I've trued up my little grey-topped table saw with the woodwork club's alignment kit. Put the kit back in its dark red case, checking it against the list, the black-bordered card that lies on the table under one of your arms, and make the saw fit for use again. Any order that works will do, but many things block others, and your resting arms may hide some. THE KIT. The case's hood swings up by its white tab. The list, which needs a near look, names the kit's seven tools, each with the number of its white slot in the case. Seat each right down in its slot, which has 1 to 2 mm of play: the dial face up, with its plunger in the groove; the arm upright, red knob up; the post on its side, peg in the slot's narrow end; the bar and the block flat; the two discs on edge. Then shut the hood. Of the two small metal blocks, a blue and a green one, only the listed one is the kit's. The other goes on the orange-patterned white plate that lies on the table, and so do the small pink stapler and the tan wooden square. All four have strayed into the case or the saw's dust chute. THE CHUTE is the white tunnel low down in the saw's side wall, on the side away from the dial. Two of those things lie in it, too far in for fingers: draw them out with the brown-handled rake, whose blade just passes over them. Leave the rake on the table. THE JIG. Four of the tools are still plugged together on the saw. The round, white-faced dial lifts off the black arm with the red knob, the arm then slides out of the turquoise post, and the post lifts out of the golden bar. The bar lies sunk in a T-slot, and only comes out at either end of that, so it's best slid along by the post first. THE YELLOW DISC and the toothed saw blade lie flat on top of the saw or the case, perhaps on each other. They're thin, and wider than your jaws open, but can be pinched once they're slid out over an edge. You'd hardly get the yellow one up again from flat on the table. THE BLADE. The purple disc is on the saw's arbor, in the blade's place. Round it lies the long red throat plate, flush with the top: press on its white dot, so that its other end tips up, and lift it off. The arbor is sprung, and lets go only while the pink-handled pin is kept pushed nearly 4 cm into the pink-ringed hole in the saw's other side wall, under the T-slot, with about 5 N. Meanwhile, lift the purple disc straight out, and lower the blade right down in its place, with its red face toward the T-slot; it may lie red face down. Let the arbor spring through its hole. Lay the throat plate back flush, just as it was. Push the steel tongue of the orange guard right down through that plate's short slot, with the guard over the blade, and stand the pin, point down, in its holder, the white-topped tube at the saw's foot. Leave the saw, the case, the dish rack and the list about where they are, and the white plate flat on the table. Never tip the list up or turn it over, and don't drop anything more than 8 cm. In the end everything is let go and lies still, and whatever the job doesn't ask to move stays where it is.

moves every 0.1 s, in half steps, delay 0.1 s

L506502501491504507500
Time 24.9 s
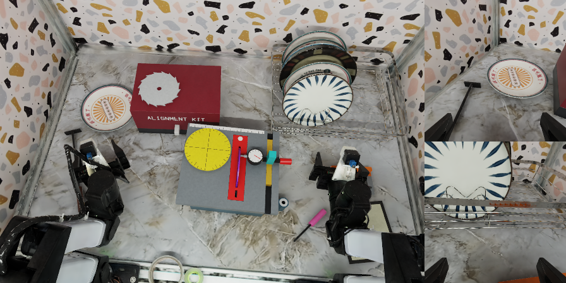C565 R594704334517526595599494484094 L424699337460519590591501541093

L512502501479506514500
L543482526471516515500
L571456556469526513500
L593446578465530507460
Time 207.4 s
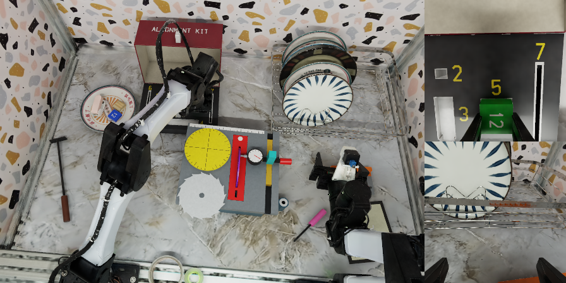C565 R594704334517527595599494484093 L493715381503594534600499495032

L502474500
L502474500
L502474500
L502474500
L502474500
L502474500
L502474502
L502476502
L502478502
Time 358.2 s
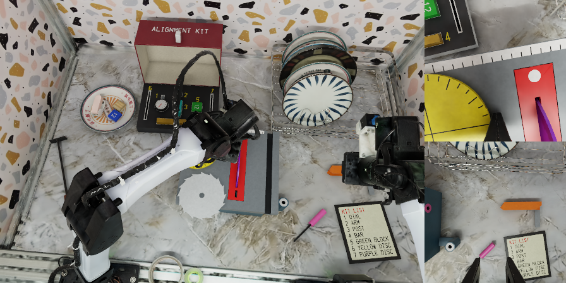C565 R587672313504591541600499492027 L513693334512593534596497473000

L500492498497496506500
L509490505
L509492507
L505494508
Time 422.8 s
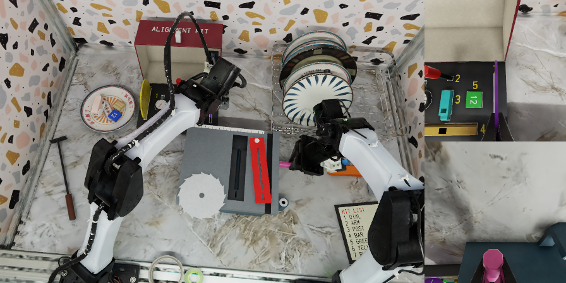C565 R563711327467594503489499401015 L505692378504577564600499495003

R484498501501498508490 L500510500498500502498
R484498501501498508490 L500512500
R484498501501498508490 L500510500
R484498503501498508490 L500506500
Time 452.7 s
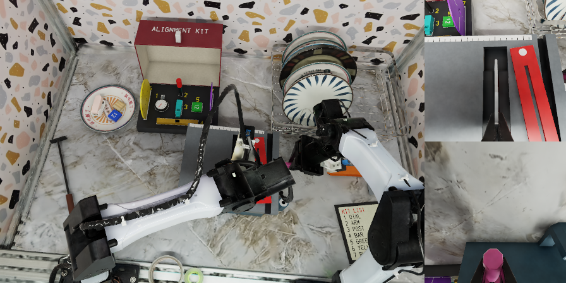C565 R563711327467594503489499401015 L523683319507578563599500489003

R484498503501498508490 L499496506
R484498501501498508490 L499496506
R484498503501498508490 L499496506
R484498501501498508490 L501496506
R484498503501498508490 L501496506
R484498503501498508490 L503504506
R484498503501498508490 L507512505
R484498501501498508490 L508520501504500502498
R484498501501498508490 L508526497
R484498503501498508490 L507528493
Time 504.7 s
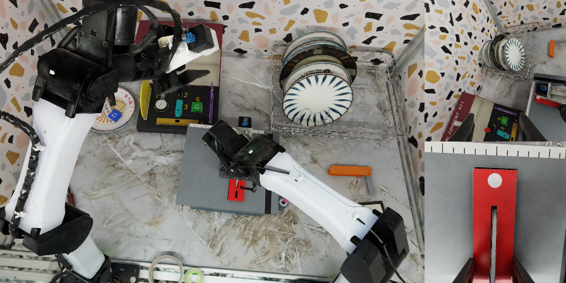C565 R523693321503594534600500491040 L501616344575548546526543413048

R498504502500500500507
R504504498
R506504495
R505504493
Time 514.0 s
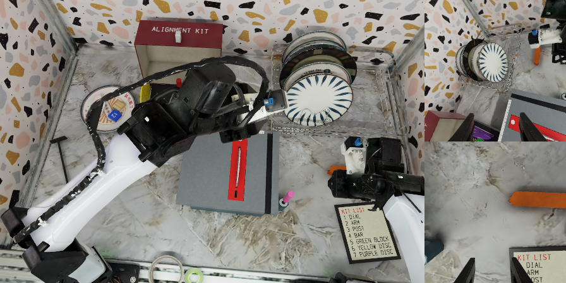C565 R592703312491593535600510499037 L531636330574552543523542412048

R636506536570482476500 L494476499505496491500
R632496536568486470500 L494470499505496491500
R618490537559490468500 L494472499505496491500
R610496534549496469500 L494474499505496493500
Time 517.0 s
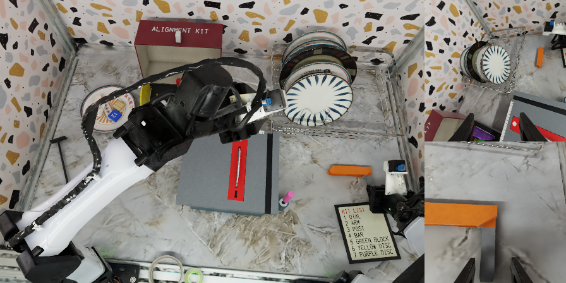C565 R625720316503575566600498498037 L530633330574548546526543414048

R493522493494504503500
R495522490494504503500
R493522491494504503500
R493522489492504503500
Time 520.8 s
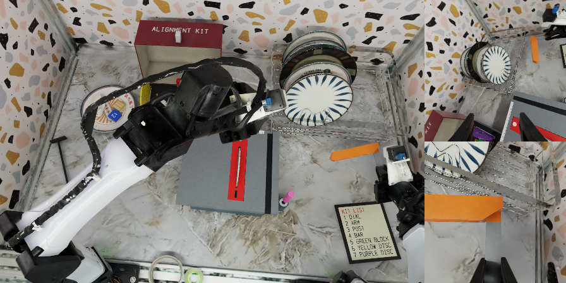C565 R618694324502555583594471517016 L530633330574548546526543414048

R408360547574436427490
R403358541575436425490
R397356534579438424490
R392358528581440424490
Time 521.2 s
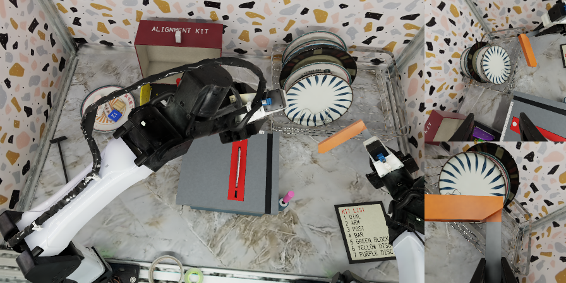C565 R604674332485527595571436529016 L530633330574548546526543414048

R384358523585442424490
R379358519590444426490
R379364519594448427490
R379366517596450431490
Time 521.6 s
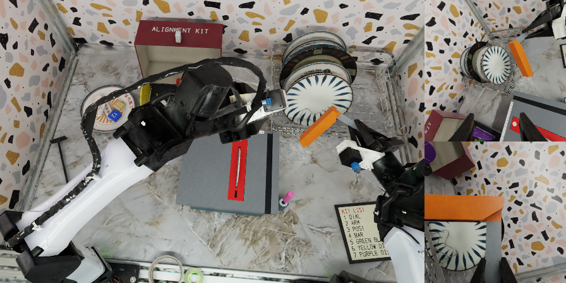C565 R585657336459503591537409519016 L530633330574548546526543414048

R380382511595454439490
R384396505591456445490
R401418497582464456490
R417432490573472463490
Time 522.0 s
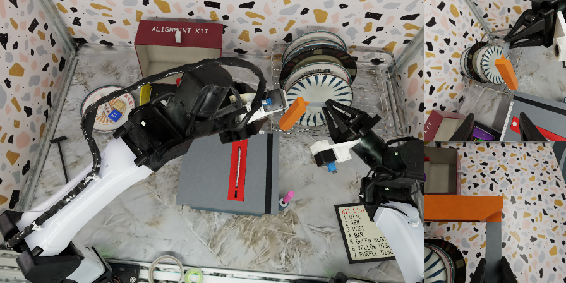C565 R564644340433486573510401490016 L530633330574548546526543414048

R432442480566478472490
R440446475560482476490
R456458480547486484490
R471468487531492491490
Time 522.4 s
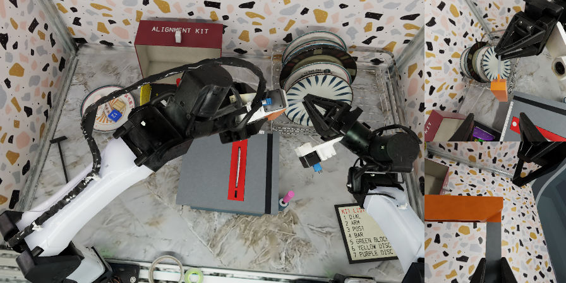C565 R552638338421478557501406465016 L530633330574548546526543414048

R487478493522498496490
R496484498516502499490
R502488502512504499490
R504488504510504499490
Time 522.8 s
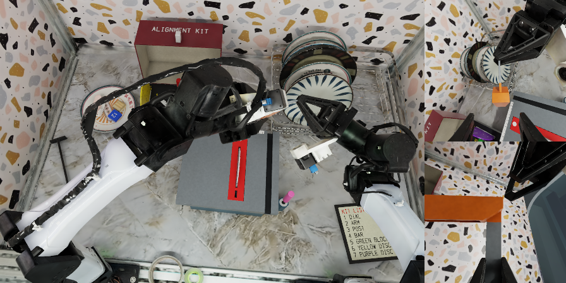C565 R549636336418476552500409458016 L530633330574548546526543414048

R504490504510504499490
R504490504510504499490
R504492504508504499490
R504492504506504501490
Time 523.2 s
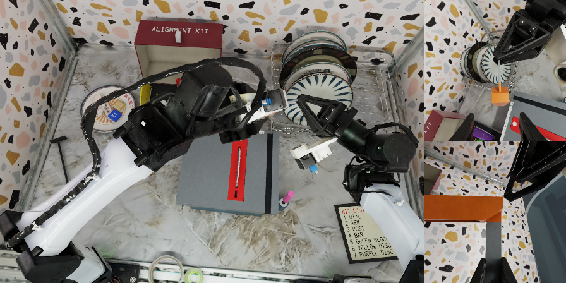C565 R549635336418476551499410456016 L530633330574548546526543414048

R504494504
R504496504
R504498504
R502498504
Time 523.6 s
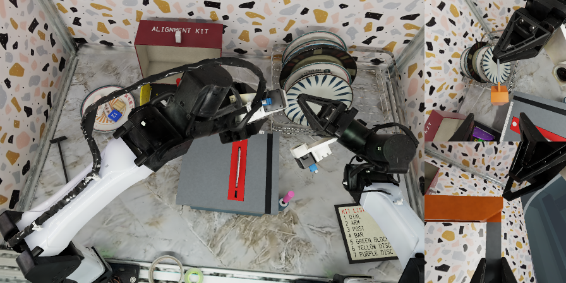C565 R549635336418474551499411454016 L530633330574548546526543414048

hold
hold
hold
hold
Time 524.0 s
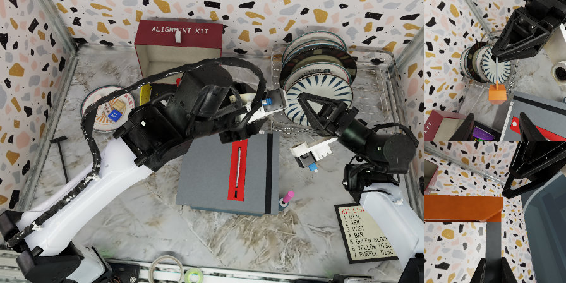C565 R549634336419474552499411453016 L530633330574548546526543414048

hold
L515502509504500498500
L530504515508502495500
L538510521506502495500
L543520528
L541530530500498500500
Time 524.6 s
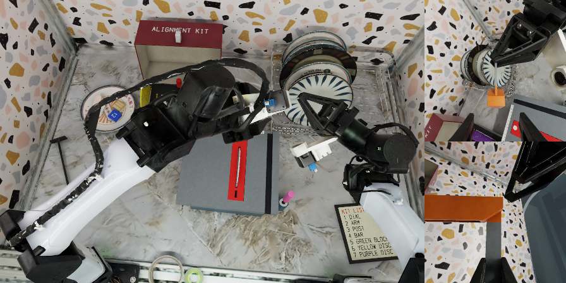C565 R549634337419474552499411453016 L532633330576547546526544414048

L537530527500498502500
L528516522
L518504518
L512500517
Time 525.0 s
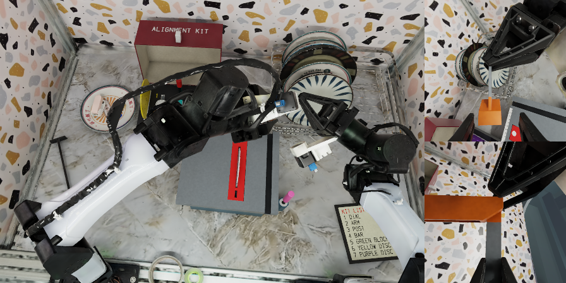C565 R549634337419474552499411454016 L536637332575549545524543413048

L509500515
L509504515
L509504515
L509506513
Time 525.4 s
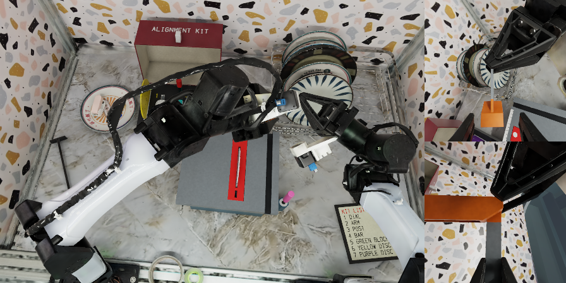C565 R549634337419474552499411454016 L537637332575548545525544413048

L507506509
L503502506
hold
hold
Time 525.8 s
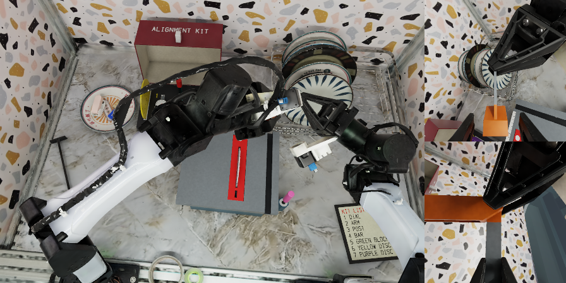C565 R549634337419474552499411454016 L538637334575547547526544414048

hold
L498502498500500500460
L500502498500500500460
L500502498500500500471
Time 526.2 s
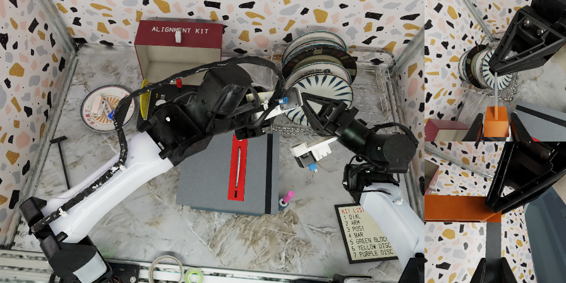C565 R549634337419474552499411454016 L538637334575547547526544414026

L498502500500500500479
L498502498500500500479
L498502498500500500479
hold
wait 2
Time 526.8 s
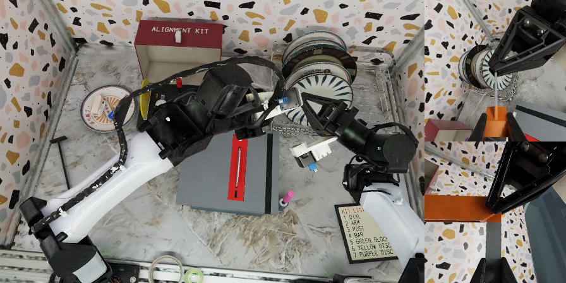C565 R549634337419474552499411454016 L538637334575547547526544414022

hold
hold
R502500500500500500514
R500500500500500500510
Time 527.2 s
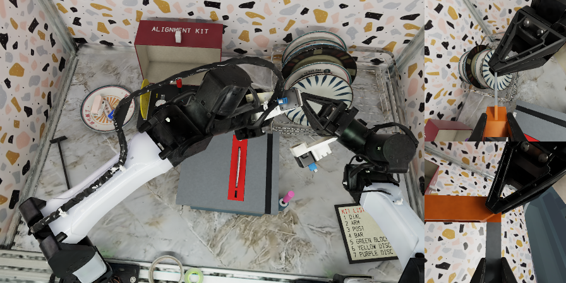C565 R549634337419474552499411454016 L538637334575546547526545414022

R500500500500500500508
L500494500
L500494500
L500494500
L500494500
L500494500
L500494500
L500494500
L500494500
L500494500
L500494500
L500494500
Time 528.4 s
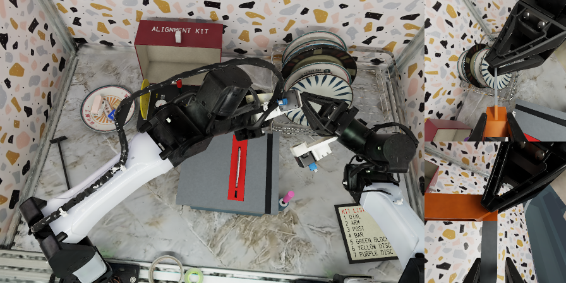C565 R549634337419474552499411454025 L538638334575547547526544414022

hold
hold
hold
hold
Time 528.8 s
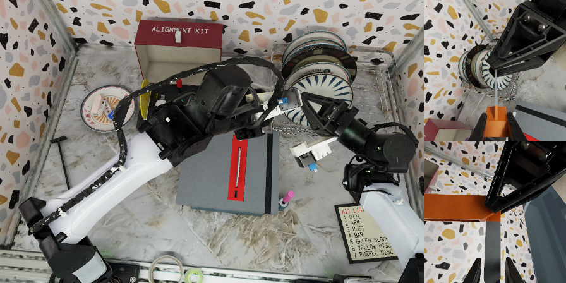C565 R549634337419474552499411454025 L538637334575547547526545414022

R512502479502494500500
R524502460504490500500
R544510450500490500500
R558518449494492503500
R569526466477502516500
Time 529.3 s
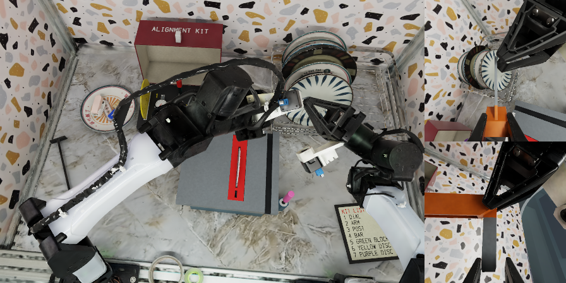C565 R553634333418473550499413451025 L538637333575547546525544414022

R577536483461510530500
R578552513439518554500
R576560537424524573500
R571570554419528586509
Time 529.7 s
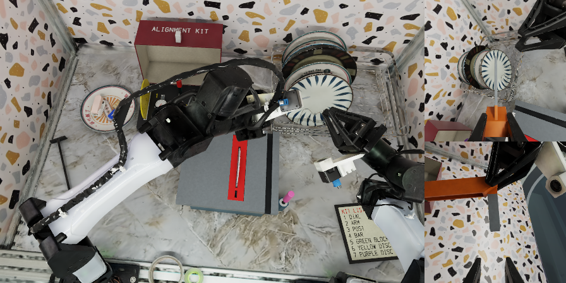C565 R564639331425471560509407466025 L538637333575547546525545414022

R570578560418530592509
R570594560418532594506
R568608560418534596500
R563626552420536596500 L492528497512504523490
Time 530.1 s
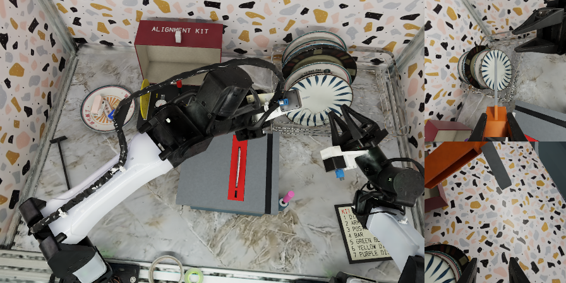C565 R573647337447469579543410494034 L538637333575547546525545414022

R564634544422538595500 L483552493526508546490
R567642530428542595500 L476580474541520575490
R570648520430548595500 L474598458549528592490
R566656502436552592500 L471604444549538602490
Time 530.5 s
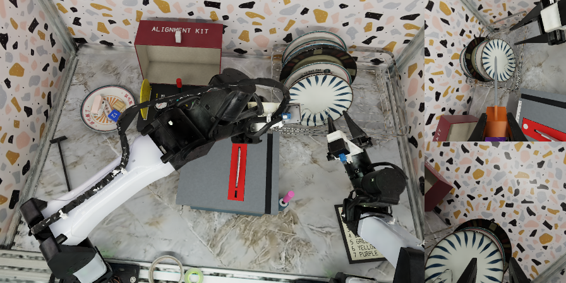C565 R581664343474483595577437510034 L536642332568554550511559420022

R567656488442554588500 L465604443550542606490
R562648472449554577500 L455598448548544606490
R557636463456552568500 L449592450546546606490
R546616458465546555500 L445584451544548606490
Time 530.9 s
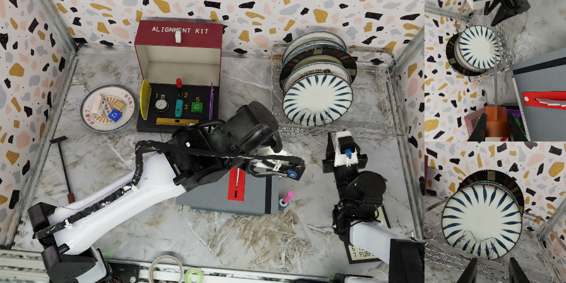C565 R589685342501505600596473501034 L534652321551568552464572441022

R540604456470540547500 L441576453542550605490
R525582462477526532500 L442570455538550603490
R511562469484514522500 L440566457535550601490
R500542480489506513500 L446558463530544590490
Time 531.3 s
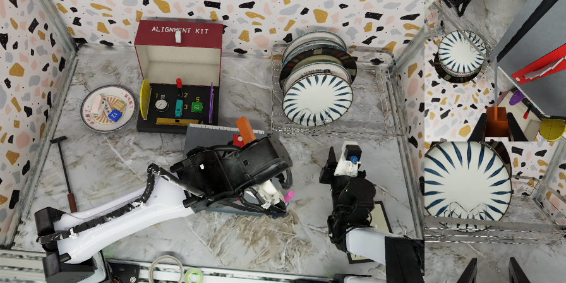C565 R594698336516520597598490485034 L530659313535575557424557471022

R497530486493502509500 L451554468528540582490
R497520490495502507500 L454550476523534574490
R497520490495500507500 L456548480522530568490
R497520490495500507500 L460554482518526565490
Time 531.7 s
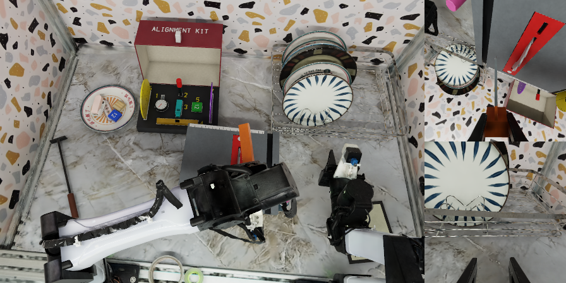C565 R595700335518522596598492483034 L526662307524576561406533496022

R495518490495500507500 L462562481516524561490
R495516492496498504500 L466568483511516549490
R498512496 L469572487504508540490
R498508498 L473556492503502530490
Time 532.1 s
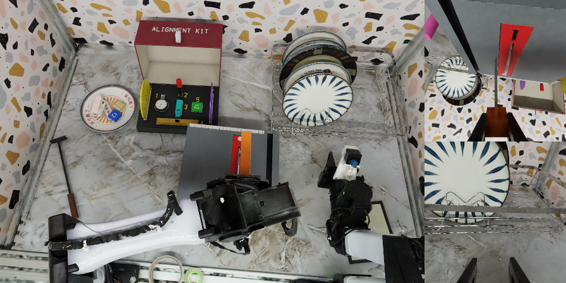C565 R595702334518525595598494483034 L524668304516576563401513509022

L478536498502500522490
R500494502 L480526500504500518490
R500492502 L480524500503500516490
R500492502 L480524500501500516490
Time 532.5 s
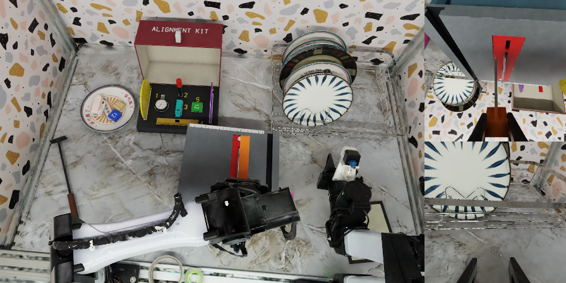C565 R594703334518526595598494483034 L524671303514576563401509510022

R502494502 L480524500501500516490
R500496502 L482518500501500514490
R500498500 L484514499501500512490
L488510499501498508490
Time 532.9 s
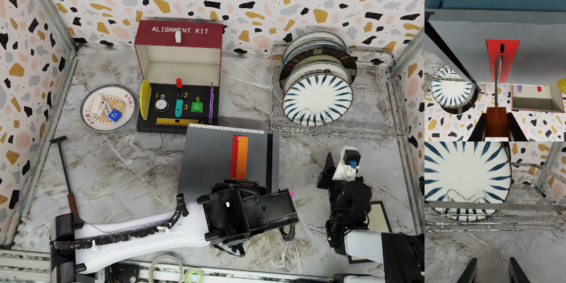C565 R594702334517525595599495484034 L522673303511576564401506510022

L492506499
L496504498
hold
hold
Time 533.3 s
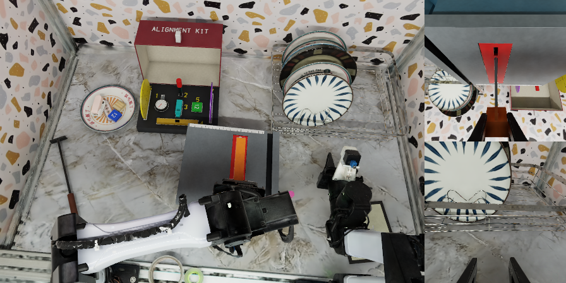C565 R594702334517524596599495484034 L521674303508576564401502510022

hold
hold
L502502502
L502502502498498500490
hold
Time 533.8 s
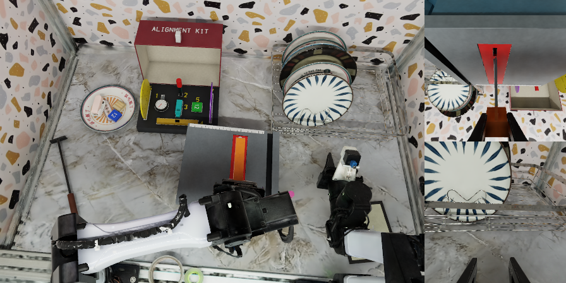C565 R594702334517524595599495484034 L521674303508576564401502510022

hold
L502494502
L504490502
L504492500
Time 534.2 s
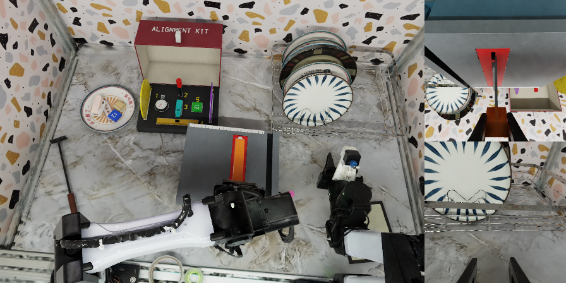C565 R594702334517524595599495484034 L521675303506577564400500510022

L504492500
L504492500
L504492500
L504494500
L502498498
hold
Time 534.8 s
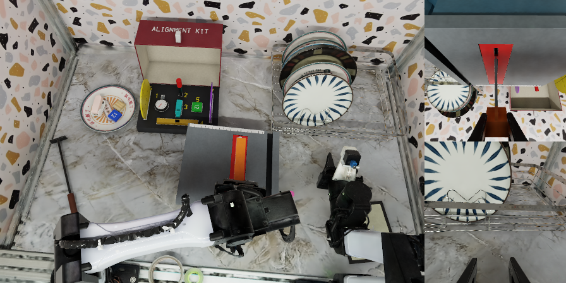C565 R594702334517524595599495484034 L521674303507576564400502510022

hold
L500506500
L502510500498502502490
L502514500
L504516500498502504490
L504520500
L504524502497502506490
L506526501497500506490
L506528501497500508490
L504522502499500506490
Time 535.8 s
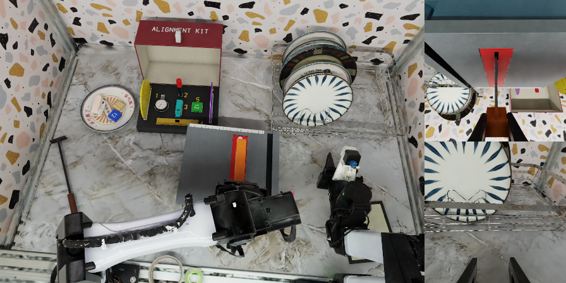C565 R594702334517524595599495484034 L522676303506577563400500510022

L502512500
L500506500
L500504500
L500504500
L500504500
L500504500
L500504500
L500504500
L500504500
L500504500
L500504500
L500504500
hold
L502506502500500498490
L506508501501502494490
L506514501501502494490
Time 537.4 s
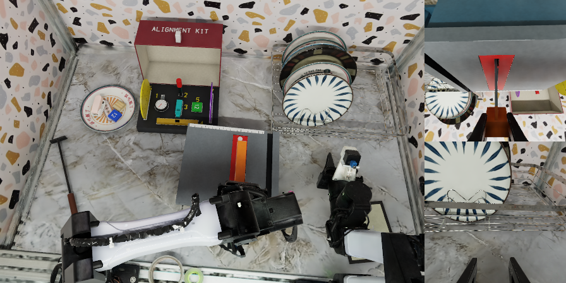C565 R594702334517524595599495484034 L522678303505578563400498510022

L504514502501500494490
L504506502501500492490
L504502502503500492490
L504504502503502492490
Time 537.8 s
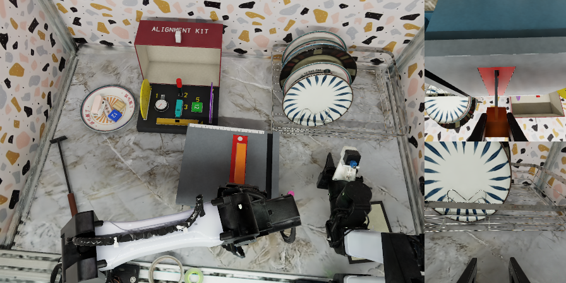C565 R594702334517524595599495484034 L522682303504578563400498510022

L504504502503502490490
L504502502503500490490
L504500502503500490490
L500504500501500494490
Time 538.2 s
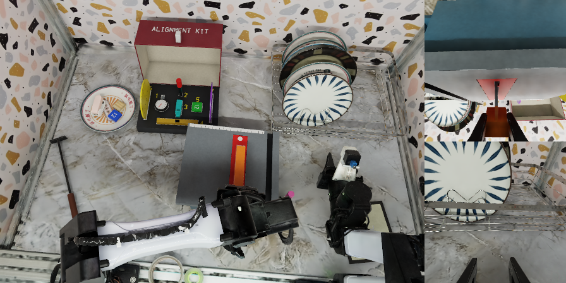C565 R594702334517524595599495484034 L522685303505578563400498510022

L498512500
L498510500
L500510500
L500510500
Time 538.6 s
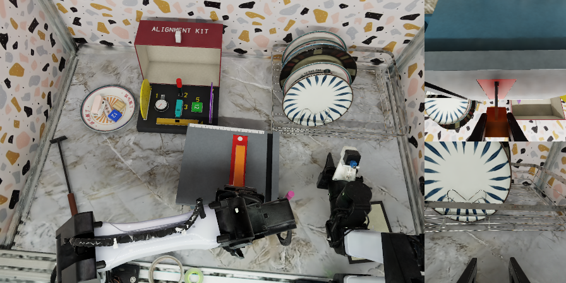C565 R594702334517524595599495484034 L522685303506577564400500510022

L500510500
L500510500
L500510500
L500510500
L500510500
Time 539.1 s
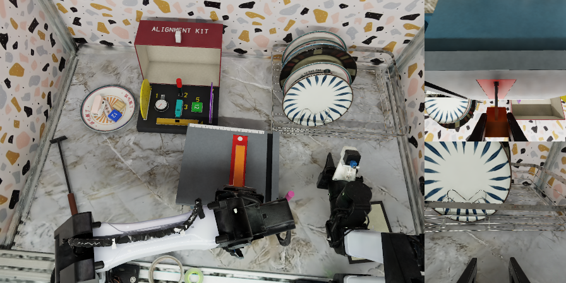C565 R594702334517524595599495484034 L522685303507577564400500510022

L502510500
L502510500
L502510500
L502510500
L502510500
L502506500
L500502500
L500502500498500502514
L500502500498500502514
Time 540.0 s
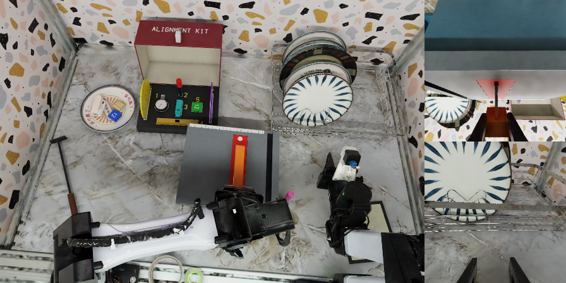C565 R594702334517524595599495484034 L522685303507577564400501510022

L500502500498500502513
hold
hold
L498496500
